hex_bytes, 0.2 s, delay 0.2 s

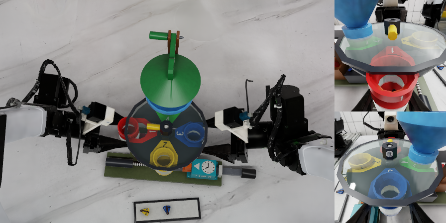R 92 757 277, -95 31 7, 8 0 100, 54. L -85 781 293, 97 24 -7, -8 1 -100, 46. Camera 853, 1 91 41, 100 -1 0

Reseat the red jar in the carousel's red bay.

8008008008008008006767EA80B7BE80B7FF80CFFF
